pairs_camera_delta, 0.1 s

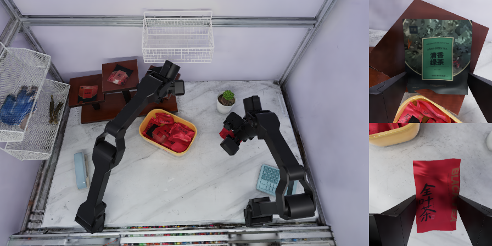R 192 58 928, -30 25 92, 65 -65 39, 46. L -99 -144 974, -8 -16 98, 99 -10 7, 72. Camera 967, 2 -49 -87

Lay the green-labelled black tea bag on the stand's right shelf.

R: rotation rx=+0.0 ry=-0.1 rz=+0.0 grip=-5 | L: position x=+0 y=+1 z=+1 rotation rx=+0.0 ry=-0.3 rz=+0.2 grip=+14
